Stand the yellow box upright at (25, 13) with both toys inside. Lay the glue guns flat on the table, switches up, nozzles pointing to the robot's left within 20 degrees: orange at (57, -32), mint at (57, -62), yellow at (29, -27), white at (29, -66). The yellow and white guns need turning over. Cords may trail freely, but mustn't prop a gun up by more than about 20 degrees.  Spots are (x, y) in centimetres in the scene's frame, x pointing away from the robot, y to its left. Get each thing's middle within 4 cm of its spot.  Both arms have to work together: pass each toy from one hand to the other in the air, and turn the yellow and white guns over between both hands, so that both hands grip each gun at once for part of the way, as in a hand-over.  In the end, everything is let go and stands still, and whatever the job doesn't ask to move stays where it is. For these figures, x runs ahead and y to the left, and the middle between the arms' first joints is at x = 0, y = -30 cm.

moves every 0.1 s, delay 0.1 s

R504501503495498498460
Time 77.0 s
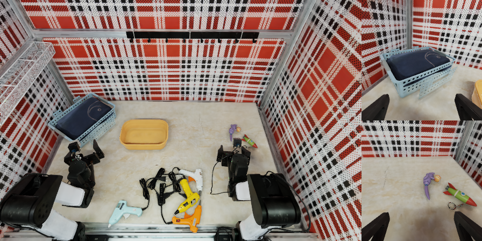C551 R560702376512529595599495489088 L393690371464505593593493536087

R507501506491496496460
R511499510486493494478
R511497513483490493500
R511503512478488492500
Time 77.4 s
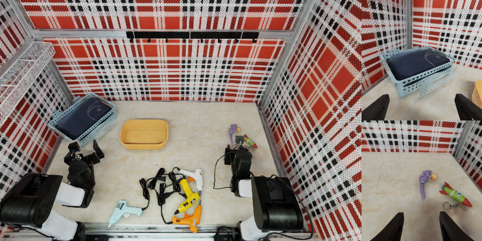C551 R565702378512536592599492490048 L393690371464505593593493536087

R509510509474486491500
R508514505472485491500
R508516503471485491500
R508519502470485491500
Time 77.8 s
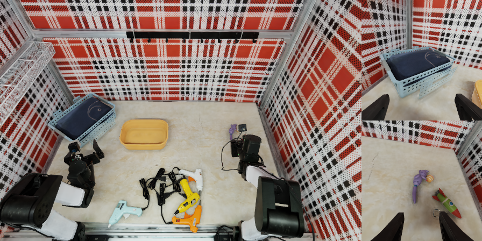C551 R570699384508552585598482502047 L393690371464505593593493536087

R508521501470485492500
R509519500470486492500
R510516499471486492500
R511514499471486492500
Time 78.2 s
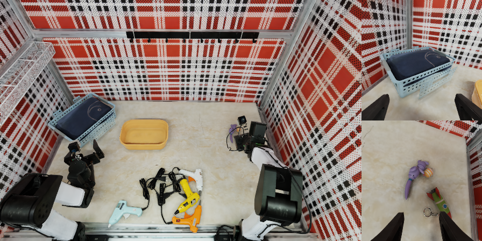C551 R575701389505571570595476518047 L393690371464505593593493536087

R511514497471486492500
R512514496471487492500
R513513495470487492500
R514512494470488491500
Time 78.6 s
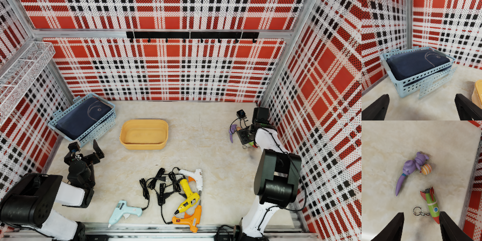C551 R580702394504585552590475535047 L393690371464505593593493536087

R514511492471488492500
R509511486476491494500
R508511484478492495500
R507510485479493495500
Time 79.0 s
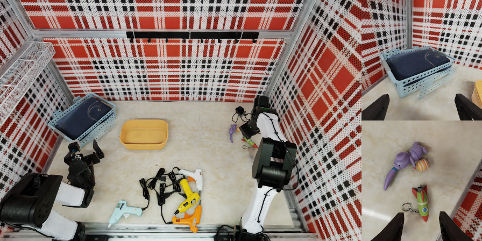C551 R584704397507594534584476548047 L393690371464505593593493536087

R508507491482493495500
R507507491483494496500
R506507489484494497500
R505506490484494497500
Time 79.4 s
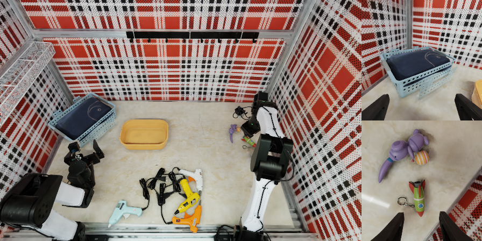C551 R587704398510597522581479555047 L393690371464505593593493536087

R505506490484494497500
R504506489486496498500
R501506487488497499500
R499506485490498500500
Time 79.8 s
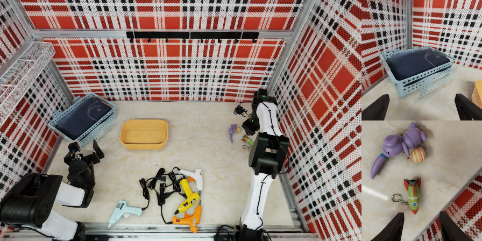C551 R590705399513598515578481560047 L393690371464505593593493536087

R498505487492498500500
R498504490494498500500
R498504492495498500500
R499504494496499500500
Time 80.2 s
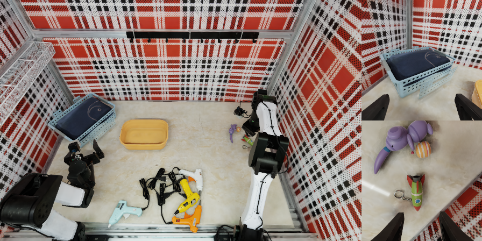C551 R589705397512599511577484562047 L393690371464505593593493536087

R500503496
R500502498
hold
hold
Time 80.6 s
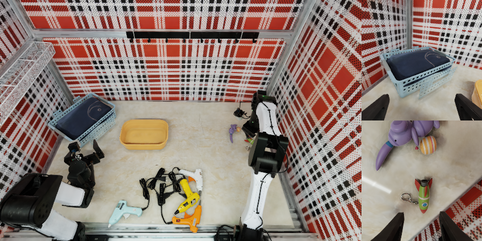C551 R589706396512599507577486563047 L393690371464505593593493536087

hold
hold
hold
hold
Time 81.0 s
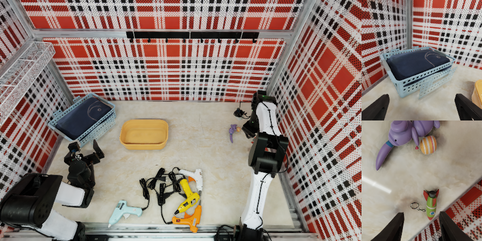C551 R589706396512599507577486563047 L393690371464505593593493536087

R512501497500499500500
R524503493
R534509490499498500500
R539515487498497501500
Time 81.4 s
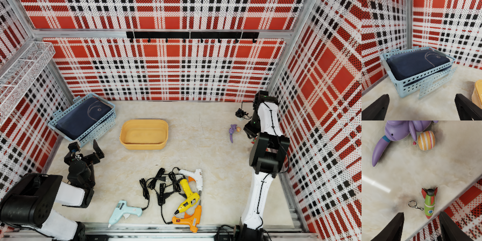C551 R593706395512599507576486563047 L393690371464505593593493536087

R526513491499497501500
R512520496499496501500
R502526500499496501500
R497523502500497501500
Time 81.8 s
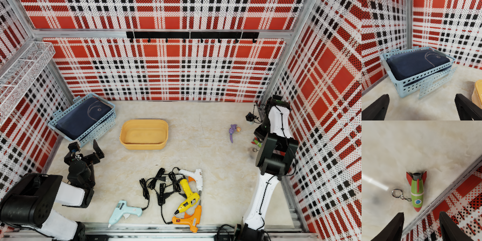C551 R604709391513599506577486563047 L393690371464505593593493536087

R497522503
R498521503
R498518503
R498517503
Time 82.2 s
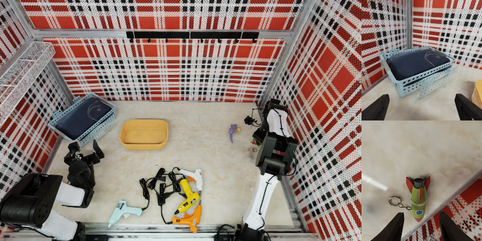C551 R604715391513599506575486564047 L393690371464505593593493536087

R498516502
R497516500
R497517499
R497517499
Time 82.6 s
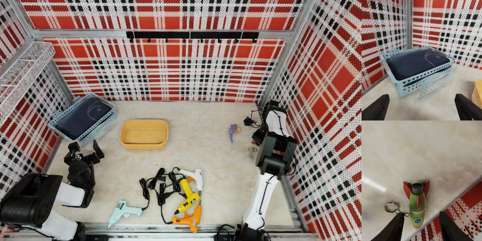C551 R604718392514599507575485564047 L393690371464505593593493536087

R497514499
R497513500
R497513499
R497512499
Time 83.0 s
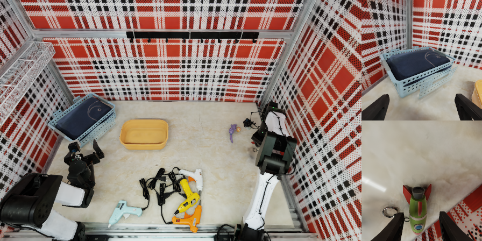C551 R604720392514599507575485564047 L393690371464505593593493536087

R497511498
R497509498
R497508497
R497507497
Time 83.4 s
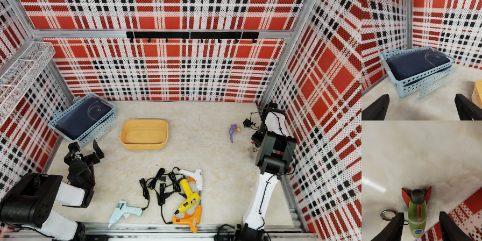C551 R604721392514599507575485564047 L393690371464505593593493536087

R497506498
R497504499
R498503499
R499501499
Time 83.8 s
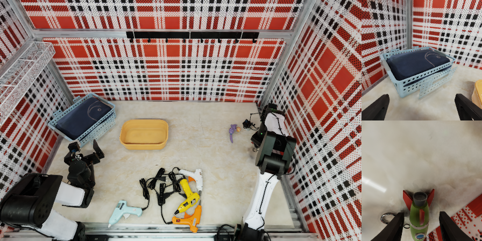C551 R604723392513599507575486565047 L393690371464505593593493536087

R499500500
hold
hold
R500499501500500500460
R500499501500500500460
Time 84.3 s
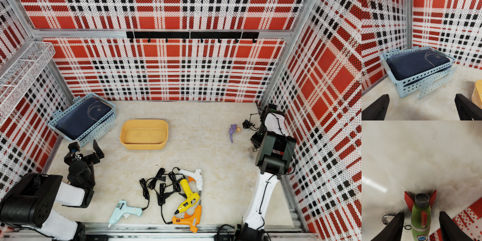C551 R603723392512599506575487565037 L393690371464505593593493536087

R500499501500500500474
R500499501500500500477
R500499501500500500477
R500499501500500500477
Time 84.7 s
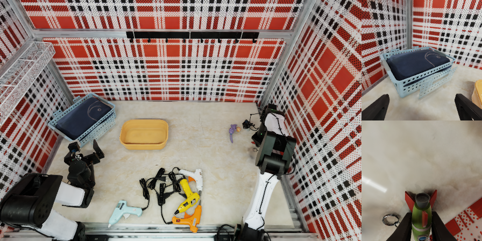C551 R603723392512599506575487565024 L393690371464505593593493536087

hold
hold
hold
hold
R500484500 L514499500498503497463
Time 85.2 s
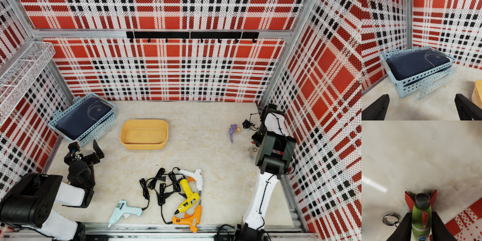C551 R603723392512599506575487565024 L393690371464505593593493536087

R500469500 L528499499497507493463
R500471500 L525498499497506494480
R489470497500501503490 L527501499495506492500
R476471492498503506490 L530506499492506491500
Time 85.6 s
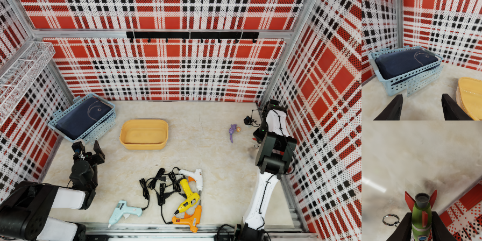C551 R604717393512599507575486565024 L400688371472507596595489528051

R470466492498504507490 L534504499492507490500
R461466494500506508490 L537503499492508490500
R456469492500508509490 L535506498491507490500
R452470490500509510490 L537506498490508490500
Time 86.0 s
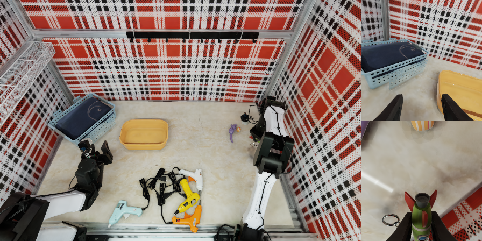C551 R595712392506600504577493563024 L413687370484514598596481519051

R451469490502510511490 L537504498491508489500
R451470490502511511490 L537502498491507489500
R451473489502511512490 L538503498492508489500
R451476490501511512490 L539502498492508489500
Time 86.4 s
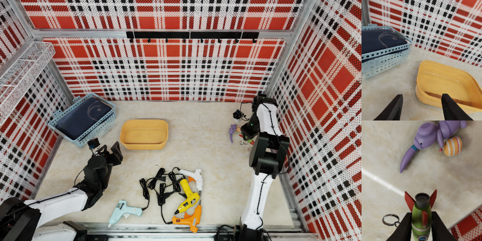C551 R581707391496600503582502558024 L426687369497522598595471510051

R450478490501511512490 L539501498492508489500
R450477491501511512490 L541499498492509489500
R450476491501511513490 L542500498492510489500
R450475492502511513490 L543503498492510489500
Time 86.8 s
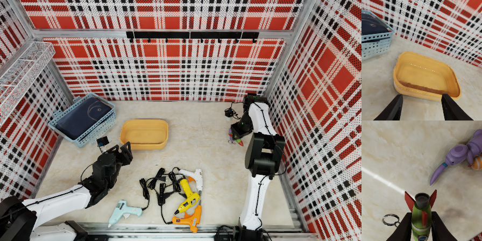C551 R566705389485599502585512551024 L439686368509527596592461502051

R450476491502512513490 L543504498491511489500
R450476492502512513490 L544502498492511489500
R450476494503512513490 L544499498492511489500
R451476496503511513490 L546499498493511489500
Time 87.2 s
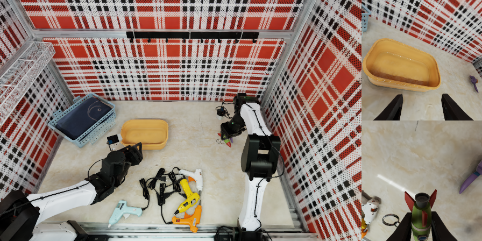C551 R551702387474597502587522543024 L452686368523532592587451495051

R451476496503511513490 L546499498492511489500
R451476497503511513490 L545500497492511489500
R451476496503511513490 L545498497493511488500
R451475496504512514490 L545498497493511488500
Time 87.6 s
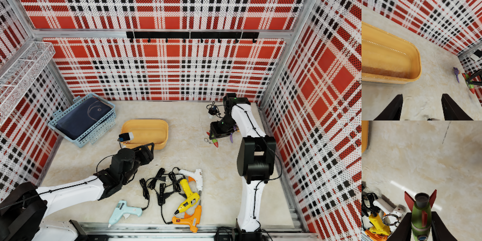C551 R536699385465593504588532535024 L466686367537535586580441489051

R451475497504512514490 L545498497493511489500
R451474498504512514490 L545495498494511488500
R450474500504511514490 L541495498495510489500
R454475500504510514490 L535495498495509491500
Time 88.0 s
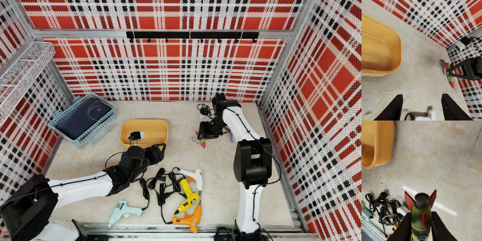C551 R522696383456589506587541527024 L479686366550536579572433485051

R460476500504510513490 L529494499497508492500
R467477501504509511490 L524492500498506492500
R473477501505508510490 L520494500499505494500
R477478502505506509490 L517494500499504495500
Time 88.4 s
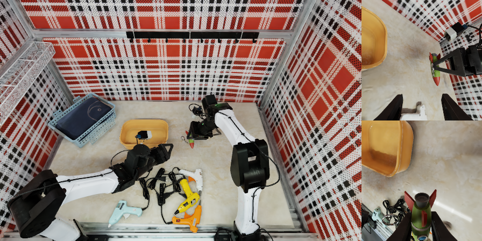C551 R510695382449585509585549520024 L487686365557536574567428484051

R481479501505505508490 L514493501500503496500
R484479502505504507490 L512492501500503496500
R485480501505503506490 L511494501500502496500
R486480500505503506490 L511494501501502497500
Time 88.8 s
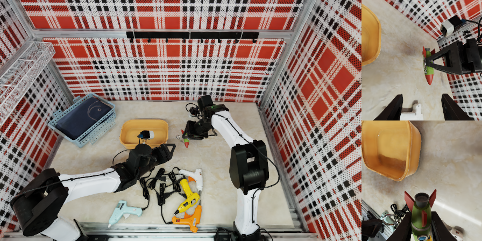C551 R505694382445583511583553516024 L489686365560536572565426483051

R486480499506503506490 L511494502501502497500
R487480499506502506490 L511493502501502497500
R489480500506502505490 L509493502501502497500
R492480502506501505490 L508493502501501497500
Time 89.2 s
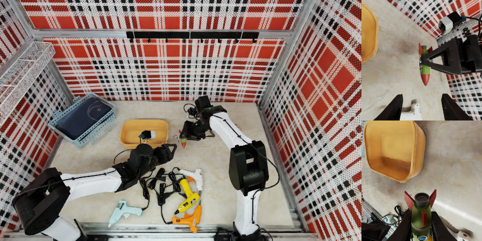C551 R502693382444582512583555514024 L490686365561536571564425483051

R495481501506501504490 L507494502501501498500
R496481501506500504490 L507494502
R496482501506500504490 L507494502
R496482500506500503490 L505495502
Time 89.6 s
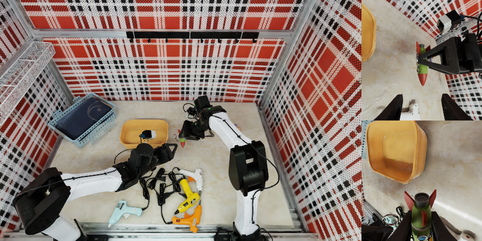C551 R501693382443581513582555513024 L491685365561535571563424483051

R497484500505500503490 L503497501
R497489501503500502490 L501498501
R498497501
R499503500
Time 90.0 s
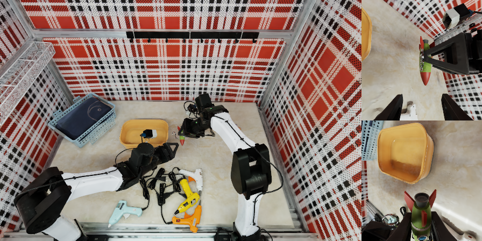C551 R500687382441579517581557516024 L492684365562534571562424482051

R500503500
R500504500
R500503500
R500503500
R500504500
R500503500
R500503500
R500503500
R500503500
R501503500
R501503500
R501503500
R501502500
hold
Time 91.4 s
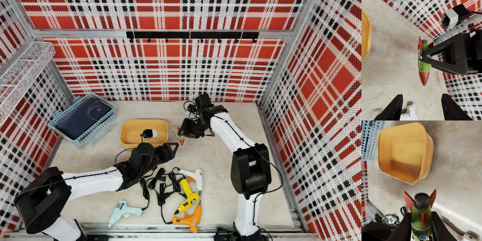C551 R500688382441579517581557516024 L492684365562534571562424482051

hold
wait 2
L507503508
L514505515500500499500
L513505514
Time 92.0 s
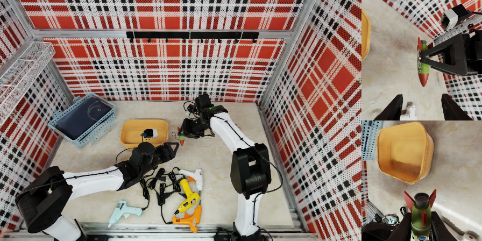C551 R500688382441579517581557516024 L494685366562534571562424482051

L512505513
L510502512
L511501514
L509502512
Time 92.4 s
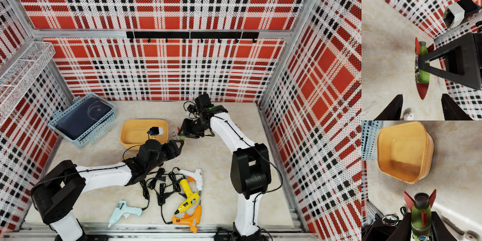C551 R500688382441579517581557516024 L499687370563534570562424482051

L504502508
L503501508
L502501508
L503502509
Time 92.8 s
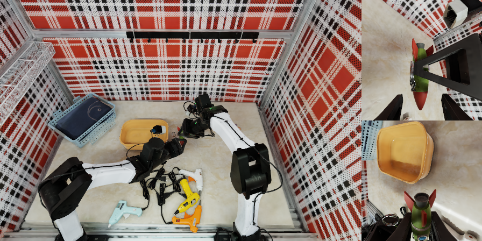C551 R500688382441579517581557516024 L501688372563534570561423481051

L503504509
L502504509
L501503508
L499501506
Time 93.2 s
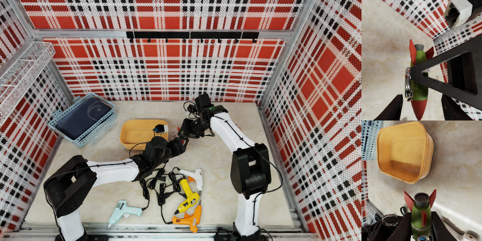C551 R500688382441579517581557516024 L503689374563534570561423481051

L497500505
L497500505
L497500505
L497500504
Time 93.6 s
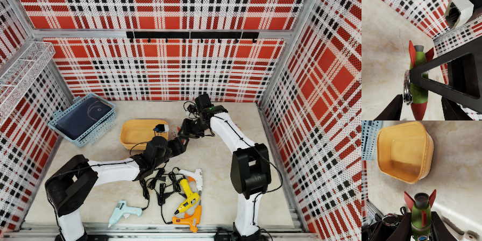C551 R500688382441579517581557516024 L504689375563534570561423481051

L498501502
hold
hold
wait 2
L500501500500500500460
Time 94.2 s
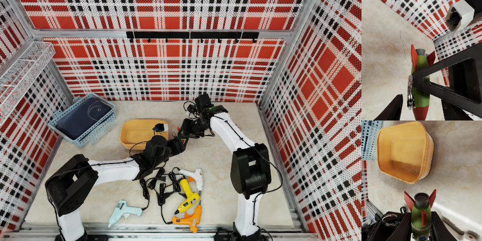C551 R500688382441579517581557516024 L503689376563533570561423481051

L500501500500500500460
L500501500500500500468
L501498499501501500479
L501498499501501500479
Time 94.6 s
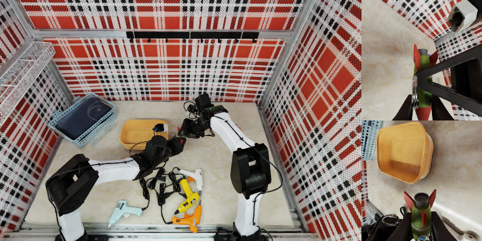C551 R500688382441579517581557516024 L503689376563534570562423482022

L501498499501501500479
L501498499
L501498499
L501498499
L501498499
L501498499
L501498499
L501498499
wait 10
R499500500500500500534
R499500500500500500534
R500500500500500500527
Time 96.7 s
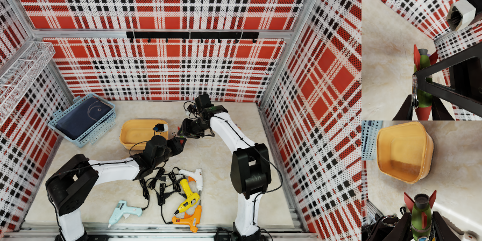C551 R500688382441579517581557516042 L503689376564533570561424480022

L496503501
L495505501498497501490
L496505501497497501490
L496505500497498501490
L496505500498498501490
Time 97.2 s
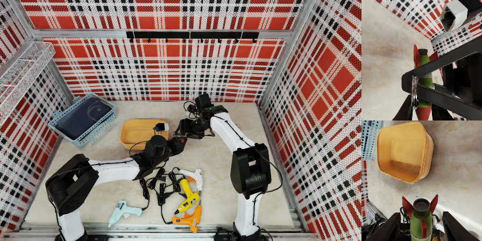C551 R500688382441579517581557516056 L504688376565531569560423478022

L497504500
R507490498 L497503500
R515479496 L498501501
R529475498501503498500
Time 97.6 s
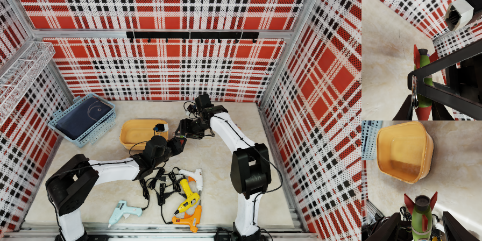C551 R501688382441579516581557516056 L503689376564533570561423480022

R540473500503506495500
R535478498503506495500
R536487502504508492500 L493499503498501504490
R538496507504510490500 L485499507497502509490
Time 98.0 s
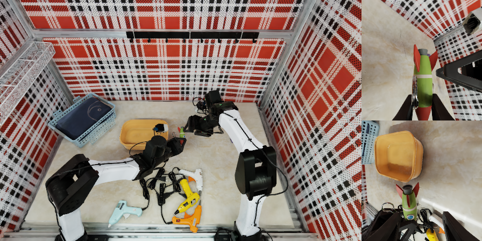C551 R511683383444581520583554511056 L503690376563534570562424481022

R533501508503509490500 L484497508497502510490
R538507510503511488500 L479492513497504513490
R540512512504513487500 L476490514496506516490
R534510509504511489500 L480492511496506515490
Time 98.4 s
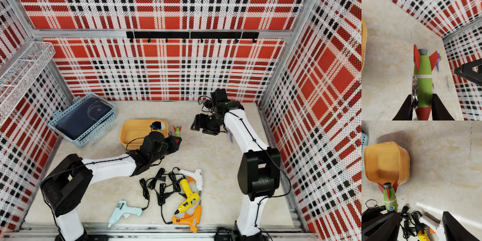C551 R520684386454585527588547505056 L497691378559544568570430485022

R536510512505513488500 L476495511495507517490
R538509516506514487500 L474500509493508520490
R533506514506513489500 L478501507493508518490
R537508516506514488500 L474501508493508519490
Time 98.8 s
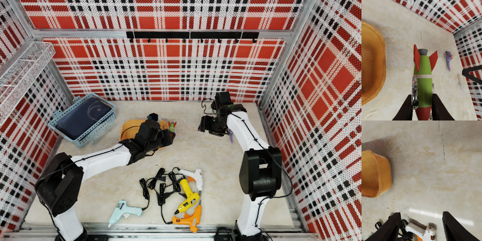C551 R529690389466588532593536497056 L489688383553556564579441486022

R539511517506515488500 L471504508491508521490
R534509515505514489500 L476506506492508518490
R537512516505515489500 L473509508491507520490
R539515517505516487500 L471519507488508523490
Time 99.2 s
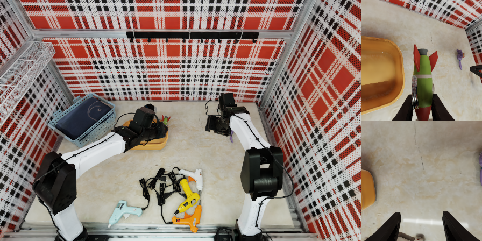C551 R538693393479589540595527488056 L481683388545565561587454484022

R534515514503514489500 L475521506489507520490
R538519515503515488500 L471519507489507521490
R541522517503516487500 L467518507488507523490
R535521514502514489500 L473515507490506519490
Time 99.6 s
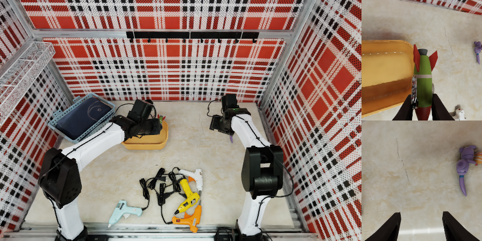C551 R547696398493589545596519479056 L474685391536577553593469482022

R537522514502515488500 L468524509489505521490
R539521515503516488500 L464534508488506524490
R533517512502513490500 L471532508489505520490
R532517510502513490500 L475541505491504516490
